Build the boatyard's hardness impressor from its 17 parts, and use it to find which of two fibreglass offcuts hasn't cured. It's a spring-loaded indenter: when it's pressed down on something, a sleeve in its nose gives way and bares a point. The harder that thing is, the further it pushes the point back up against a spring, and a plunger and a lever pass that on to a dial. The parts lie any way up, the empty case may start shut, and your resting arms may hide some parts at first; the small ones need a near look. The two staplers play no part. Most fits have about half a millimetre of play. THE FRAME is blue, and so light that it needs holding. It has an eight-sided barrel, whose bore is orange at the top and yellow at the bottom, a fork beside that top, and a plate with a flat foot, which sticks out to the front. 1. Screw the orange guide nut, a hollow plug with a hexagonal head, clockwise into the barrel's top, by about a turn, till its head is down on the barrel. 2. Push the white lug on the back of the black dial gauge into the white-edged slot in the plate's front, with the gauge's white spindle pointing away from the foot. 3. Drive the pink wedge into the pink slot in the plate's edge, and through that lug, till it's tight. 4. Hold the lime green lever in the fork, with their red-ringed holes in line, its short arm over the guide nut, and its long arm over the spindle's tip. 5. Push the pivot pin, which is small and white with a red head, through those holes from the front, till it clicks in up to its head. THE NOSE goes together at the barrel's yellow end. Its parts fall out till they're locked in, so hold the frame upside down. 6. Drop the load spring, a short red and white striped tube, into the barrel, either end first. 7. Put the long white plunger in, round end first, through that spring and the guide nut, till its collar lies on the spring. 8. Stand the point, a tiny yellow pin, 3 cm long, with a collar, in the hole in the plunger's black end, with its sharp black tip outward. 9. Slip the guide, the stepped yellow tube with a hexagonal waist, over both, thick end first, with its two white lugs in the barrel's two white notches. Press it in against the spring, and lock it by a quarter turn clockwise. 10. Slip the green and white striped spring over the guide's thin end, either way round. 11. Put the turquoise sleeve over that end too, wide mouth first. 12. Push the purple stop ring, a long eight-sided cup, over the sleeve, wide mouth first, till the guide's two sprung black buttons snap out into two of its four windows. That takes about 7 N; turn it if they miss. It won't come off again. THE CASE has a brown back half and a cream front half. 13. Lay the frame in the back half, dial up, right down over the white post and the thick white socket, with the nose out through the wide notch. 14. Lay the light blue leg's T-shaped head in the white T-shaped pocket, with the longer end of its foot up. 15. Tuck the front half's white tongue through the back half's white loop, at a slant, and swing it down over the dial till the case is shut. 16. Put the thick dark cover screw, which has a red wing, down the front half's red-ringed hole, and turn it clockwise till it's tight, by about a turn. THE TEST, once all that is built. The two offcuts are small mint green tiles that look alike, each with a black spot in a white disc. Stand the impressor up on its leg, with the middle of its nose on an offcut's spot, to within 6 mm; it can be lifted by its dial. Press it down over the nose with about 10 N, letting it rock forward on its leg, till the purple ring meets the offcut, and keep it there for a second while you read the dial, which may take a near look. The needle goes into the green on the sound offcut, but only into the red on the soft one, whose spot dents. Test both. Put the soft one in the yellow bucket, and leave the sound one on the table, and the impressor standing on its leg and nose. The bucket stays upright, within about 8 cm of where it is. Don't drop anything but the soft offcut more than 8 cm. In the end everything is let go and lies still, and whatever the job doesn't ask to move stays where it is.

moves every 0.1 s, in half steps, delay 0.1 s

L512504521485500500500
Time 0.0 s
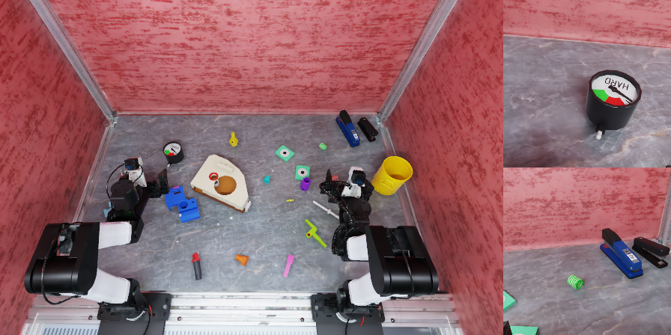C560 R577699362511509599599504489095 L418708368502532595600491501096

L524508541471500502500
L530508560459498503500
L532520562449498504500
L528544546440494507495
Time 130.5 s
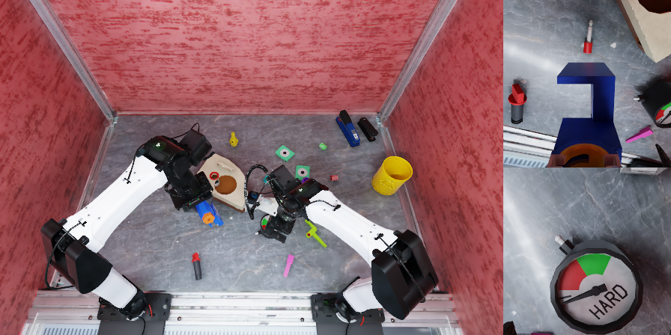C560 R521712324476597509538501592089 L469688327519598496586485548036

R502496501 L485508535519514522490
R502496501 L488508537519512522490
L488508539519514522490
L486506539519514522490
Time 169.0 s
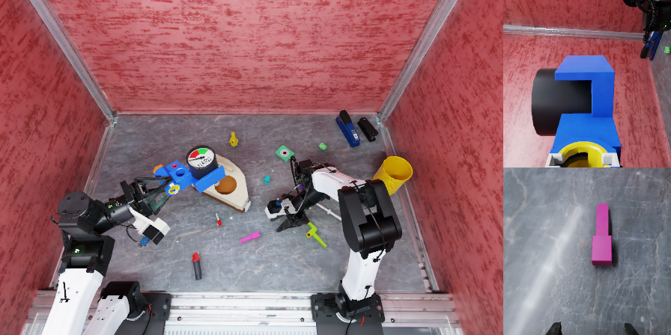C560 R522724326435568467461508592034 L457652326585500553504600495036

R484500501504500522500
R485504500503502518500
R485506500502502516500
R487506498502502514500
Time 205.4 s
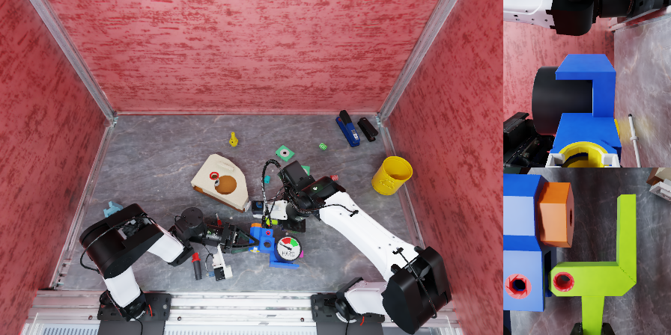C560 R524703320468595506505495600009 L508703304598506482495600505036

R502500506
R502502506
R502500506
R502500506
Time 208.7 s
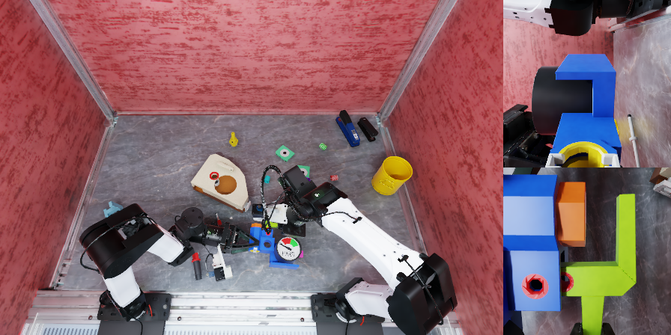C560 R524704318468594508507494600009 L508703304598506482494600505036

R501500487
R499500488
R499500490
R498500492
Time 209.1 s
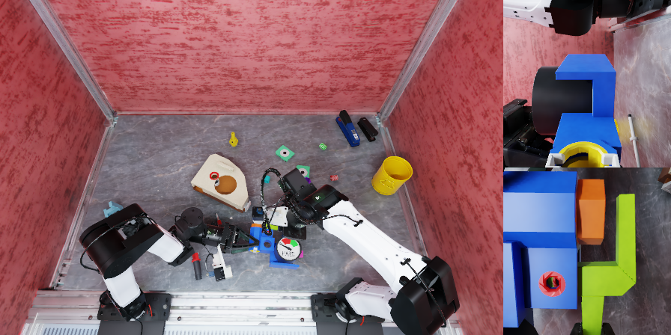C560 R524704316468594508507494600009 L508703304598506482495600505036

hold
R499500498
hold
hold
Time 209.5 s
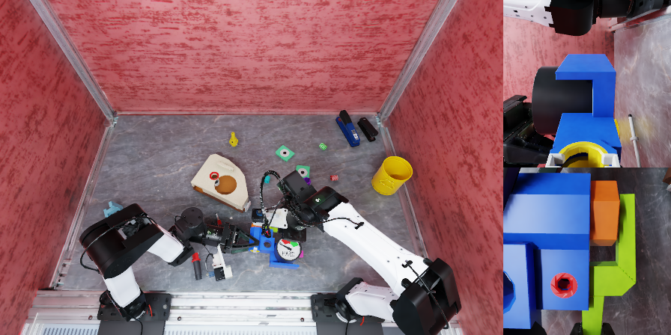C560 R524704315468594507507495600009 L508703304598506482495600505036

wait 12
R501500502500500500514
R500500500500500500511
R500500500500500500509
hold
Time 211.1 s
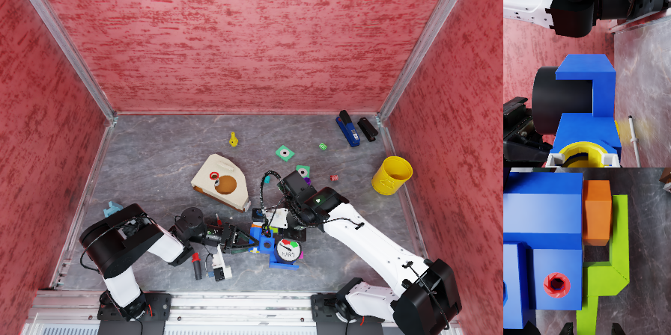C560 R524704315468594508507494600020 L508703304598506481495600505036

R502498499
R504494501
R506490500
R506486500
R508480500
R509474502
R511464503
R511456503
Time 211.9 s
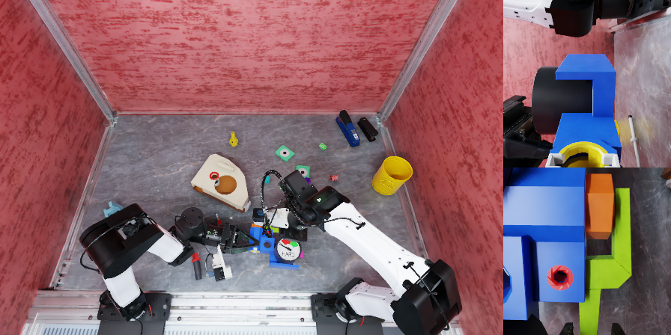C560 R525703315469595508507494600020 L508703304598506482495600505036

R514444504
R518438503
R515452500
R509470495
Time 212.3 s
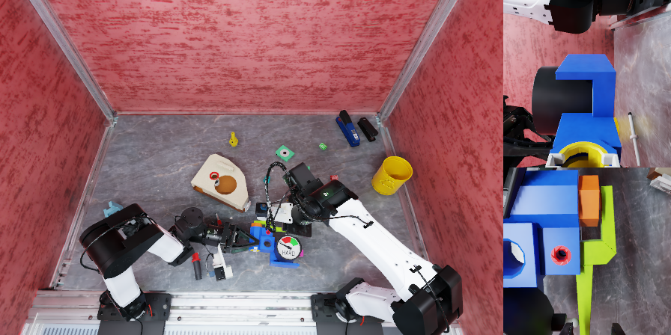C560 R527696317469595509508493599020 L508703304598506483495600505036

R504486493
R503488495
R500488500
R498488501
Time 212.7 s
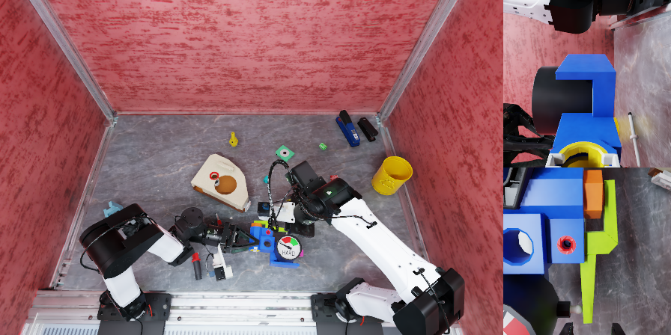C560 R528695315469595508507494600020 L508703304598506483495600505036

R499488502
R499492502
hold
hold
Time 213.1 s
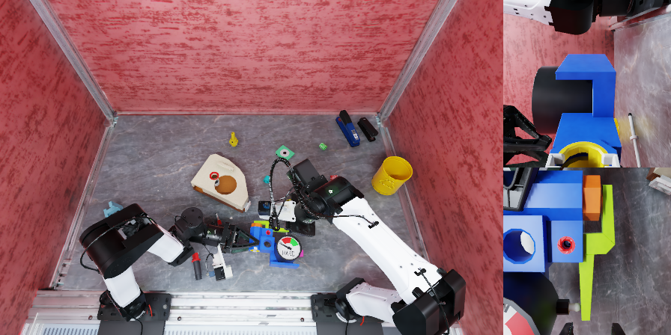C560 R528693316468594508507494600020 L508703304598506483495600505036

hold
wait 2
L472488504
L446476507500496500490
L433470507
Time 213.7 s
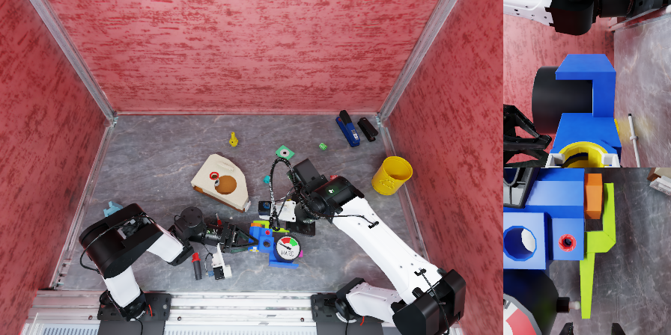C560 R527693316468594508507494600020 L506703305598506483495600504036

L426468496502496501490
L424476488499500502490
L429488485495500505490
L429494498495494505490
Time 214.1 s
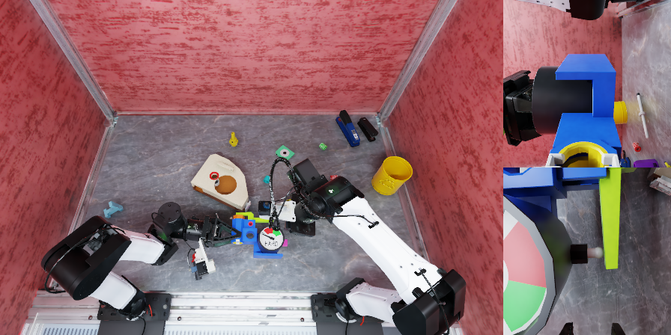C560 R527693316468594508507494600020 L494695308599504489496600507036

L429498508493488506490
L435502512491486505490
L437502520491482505490
L437504526491478505490
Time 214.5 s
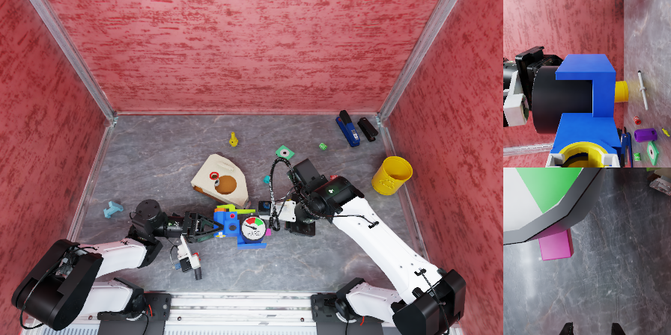C560 R527693316468594508507494600020 L483691312600504498496600508036

L443504527491478505490
R480512504501512496500 L443504533490474503490
R462524507500524494500 L444506537488474503490
R457530510502528491500 L448508536490474503490
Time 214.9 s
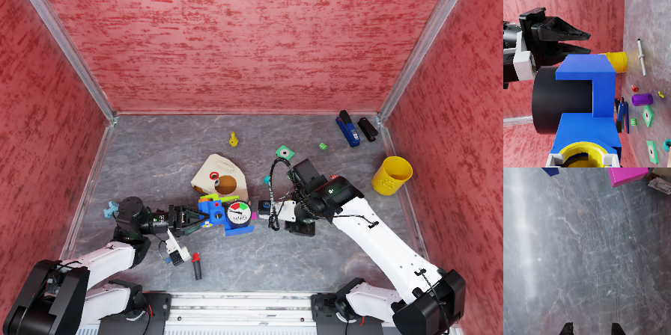C560 R526693316468594508509494599020 L473689319599504513495600507036

R452538516504538493500 L452508543490474503490
R453540518506544492500 L452506551492472502490
R459540516507542494500 L457506554494474502490
R457542516507546494500 L461506567496472501490
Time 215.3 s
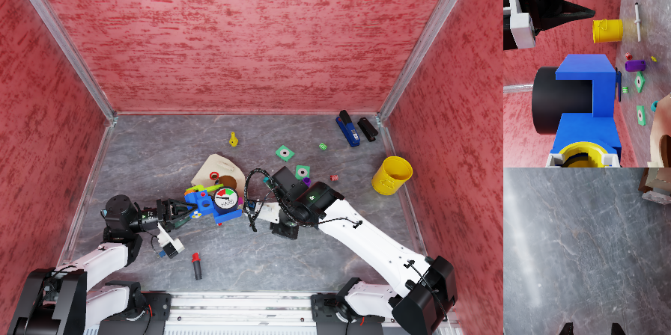C560 R518696316472595514522493597020 L465689326596506528493600503036

R455544519510548497500 L464510577496470501490
R457542518510544497500 L467508574498472501490
R457542518513544501505 L466508578502470499490
R456540521513548502505 L465510583504470501490
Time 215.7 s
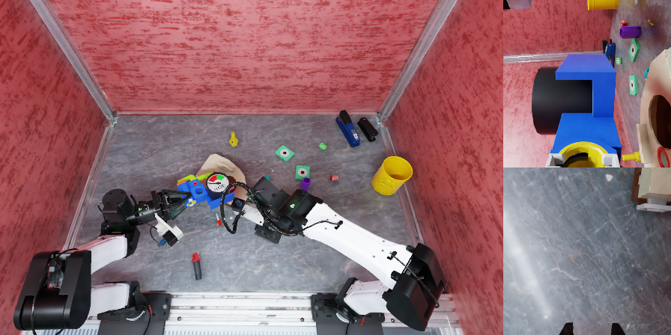C560 R510701317476595520539490592021 L459692336591507540492600499036

R459538518514542504500 L468510578504472501490
R455540517514544506500 L465510581504470501490
R453540518515546510500 L461512582506470498490
R456536515513540509500 L464512571506472498490
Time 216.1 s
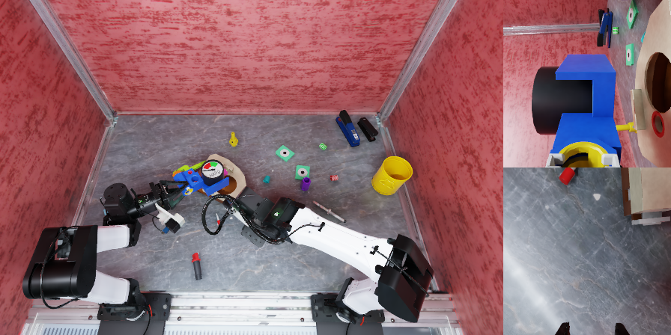C560 R503705318478593529555488582024 L455695347586508551492600498036

R452538514514544513500 L467510559506476498490
R446540515517548516500 L474502547508478500490
R438542516519552522500 L481494535508484500490
R436544516520554526500 L486492523506488498490
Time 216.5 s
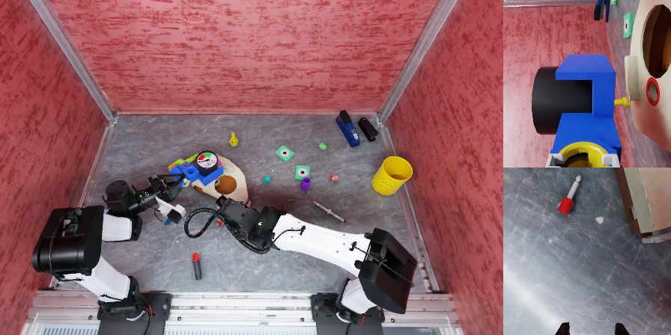C560 R495710318479591537570488570024 L451699355580508559492600497036

R439540520521554529505 L491490513504492499490
R445536520521550529505 L495492510
R459528518518540526500 L495496510
R471526523514532521500 L494496508
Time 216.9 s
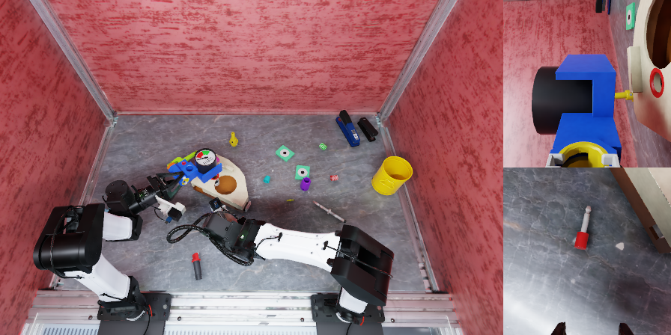C560 R485716319477585547585494553029 L450699357579507561493600498036

R482526524513526515500 L496496507
R486528523511520509500 L497498505
R491528519510516505500
R494524516510512505500
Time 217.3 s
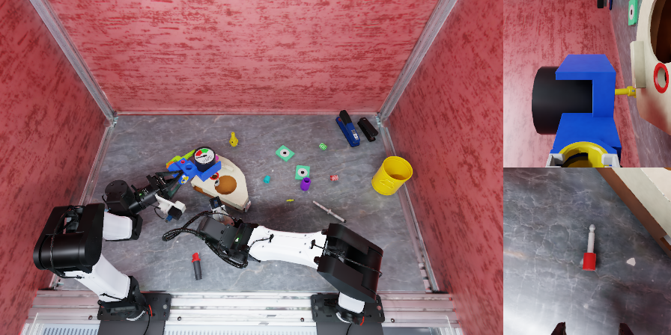C560 R481719322476582551590500544029 L449698358577506563493600499036

R494522516510512505500
R494522516509510504500
R498528515509510502500
R501524512508510500500
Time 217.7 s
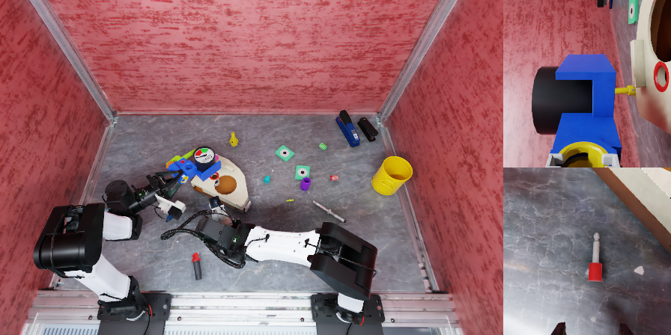C560 R479721323474581553591502541029 L449698358577506563493600499036

R503518510508508500500
R507514509508506498500
R507512509508506498500
R509514508507506496500
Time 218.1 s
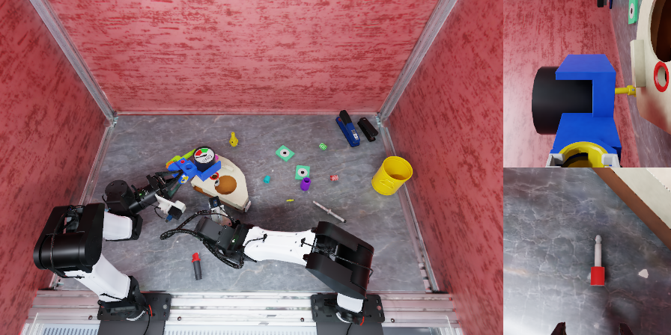C560 R478722323474581553592503540029 L449698358577506563493600499036

R508514506507506496500
R508514506507504496500
R507510502505502496500
R504504499
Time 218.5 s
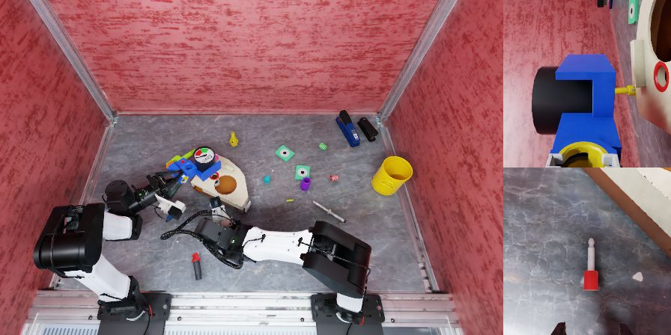C560 R479723325476579556593501537029 L449698358577506563493600499036

hold
hold
hold
hold
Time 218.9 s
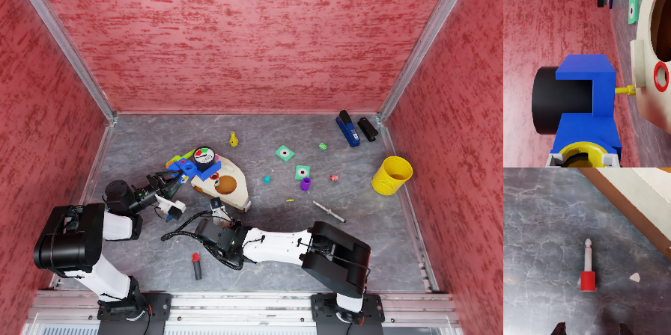C560 R480723325477579557593500537029 L449698358577506563493600499036

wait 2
R493516510
R488528518
R485534521
R483528521
R482514526
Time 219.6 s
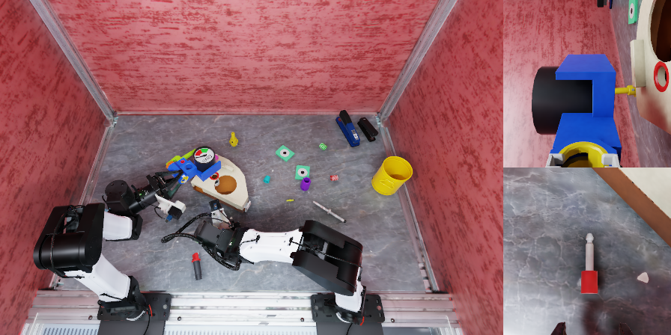C560 R479729325479580557593498537029 L449698358577506563493600499036

R483508528
R480504526
R481500522
R481500520
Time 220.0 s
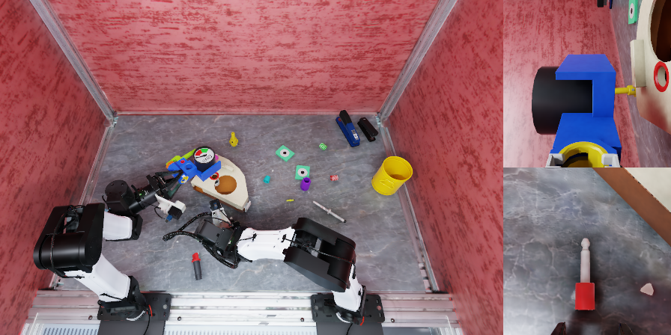C560 R479732327479579557593498537029 L449698358577506563493600499036

R479500521
R479502523
R481500520
R486498516
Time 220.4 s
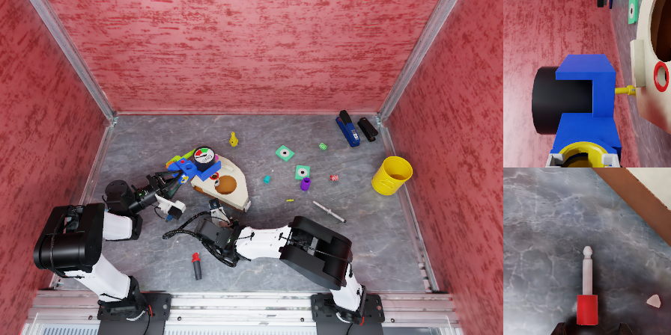C560 R477733329479579558593498537029 L449698358577506563493600499036

R489498512
R491498511
R490498509
R490498509
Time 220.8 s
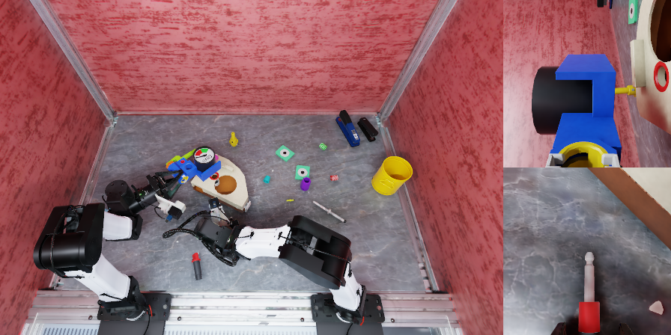C560 R477733330478579558593499537029 L449698358577506563493600499036

R492498509
R495498505
R496498501
hold
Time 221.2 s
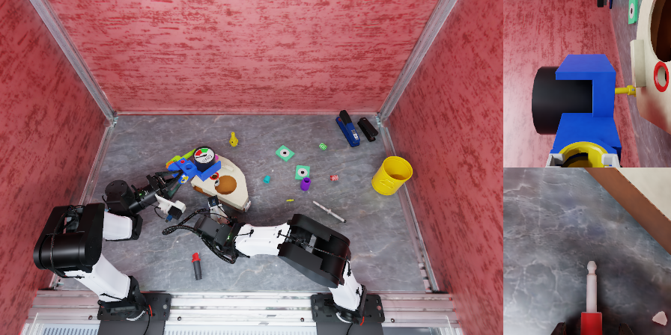C560 R476733331477579557593500538029 L449698358577506563493600499036

hold
hold
hold
hold
R499498498
R499498496
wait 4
R502500499502502499472
R502500499502502499472
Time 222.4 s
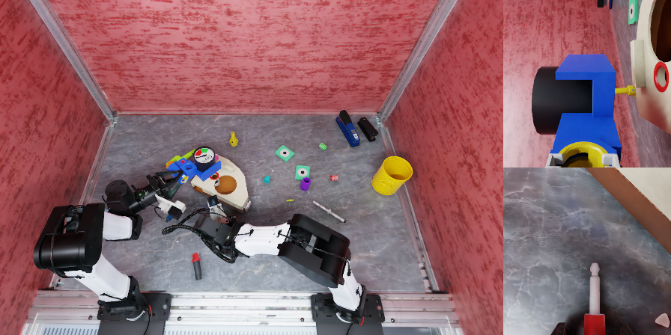C560 R476733331476579557593500538020 L449698358577506563493600499036

R502500499502500499489
R502500499502500499490
R502500499502500499490
R502500499502500499490
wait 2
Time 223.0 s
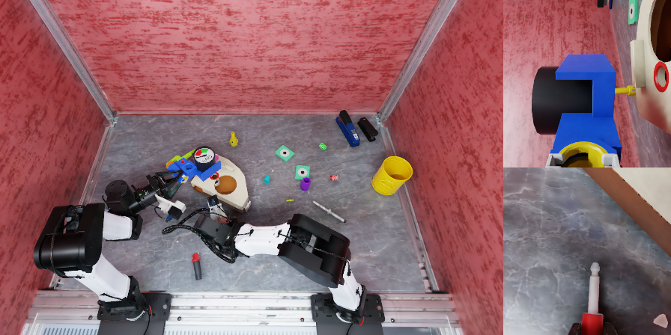C560 R476733331477579557593500538011 L449698358577506563493600499036

hold
hold
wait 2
R500484500
R500468500
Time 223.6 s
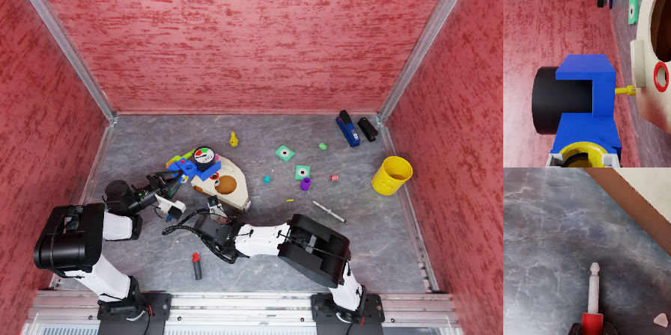C560 R476733331477579557593500538011 L449698358577506563493600499036

R512440499
R526414497
R529398498
R541398497499502502490 L518504484498508501490
R555414488 L538508466498518501490
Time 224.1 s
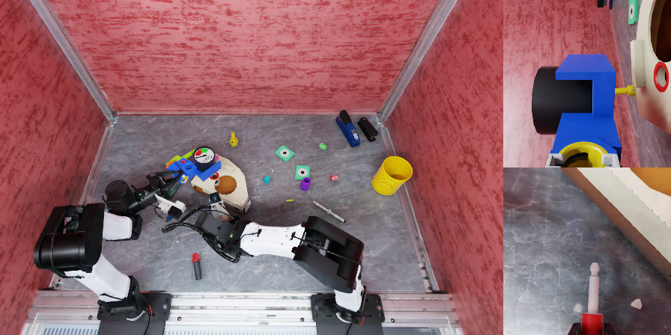C560 R478723330476578558593501538011 L449698358577506563493600499036

R568424485493502496490 L555512451498524501490
R557448490493502496490 L548514455498522501490
R560450485486502496490 L546514451499522502490
R563452480480502495490 L546510449501522502490
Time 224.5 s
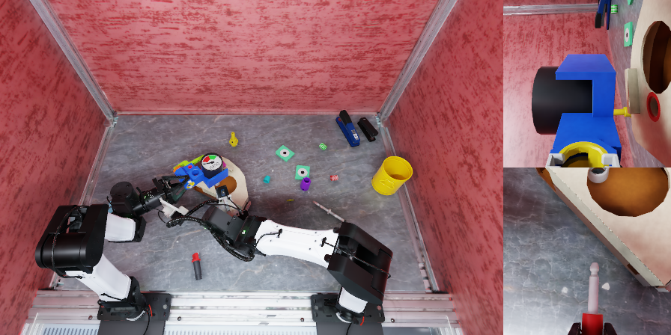C560 R485711328476578558593501536011 L455700353583507556493600498036

R571442473476502496490 L552512441499526502490
R555446480481502499490 L544508450501522502490
R551442475480502502490 L542506451501522502490
R552440471477504500490 L543508448501522502490
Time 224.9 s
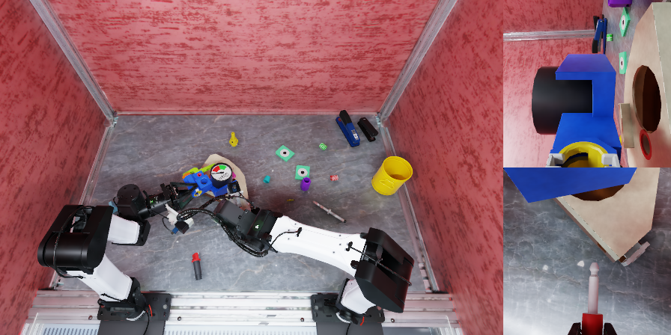C560 R494705326479583553594501535011 L461701347588508546492600498036

R565432465473506501490 L553510439501526502490
R550440471478504504490 L541506449500522500490
R554442464476506505490 L540506449500522500490
R560448456471506502490 L541508447500524500490
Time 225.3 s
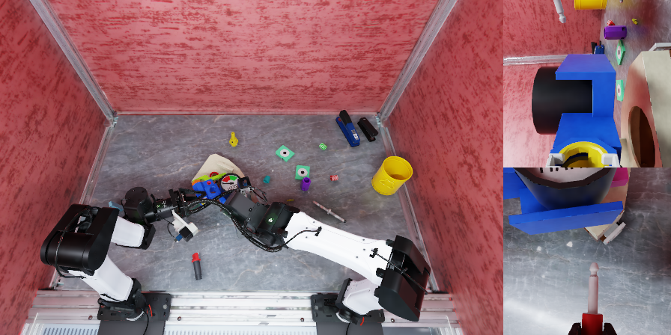C560 R501697323480587546594504533011 L468703341593509536491600498036

R569442451468508503490 L549512440499526502490
R553450460474508503490 L541512447498522501490
R551458454468510505490 L542516442496524501490
R552468448460512505490 L548520434496528501490
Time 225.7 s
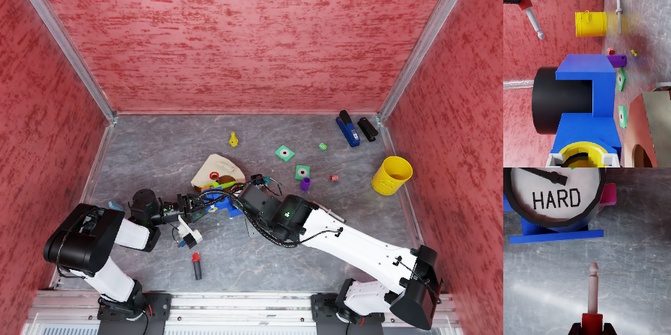C560 R509691318482591537595508529011 L475703334596509526491600500036

R549474453462512505490 L545518439497526503490
R535474461473508506490 L551520429497530503490
R518478470483504507490 L549520426497532503490
R510480478489502505490 L543522434495528504490
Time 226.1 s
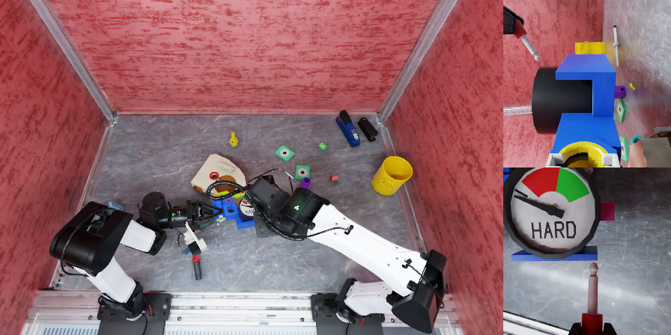C560 R514690314484595525597511523011 L483705327599509513491600502036

R506480486493502506490 L546524429493530504490
R505478488495502505490 L548524428493530504490
R504478491496502507490 L542522436495526504490
R506486486484508509490 L546520435495528504490
